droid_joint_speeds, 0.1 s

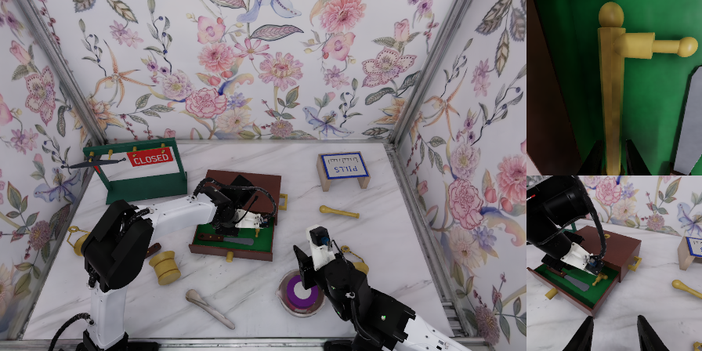R joints 52 26 18 -12 27 10, 209 -155 174, 86 39 -32, 41 -91 -1, 40. L joints -42 116 82 -37 -14 58, 364 39 39, 41 -2 -91, -91 11 -41, 22. Camera -144 -53 865, 64 0 -77, -1 -100 0

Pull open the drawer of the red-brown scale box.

[0.00, 0.00, 0.00, 0.00, 0.00, 0.00, 0.57, 0.00, 0.01, 0.01, 0.01, 0.00, 0.00, 0.77]
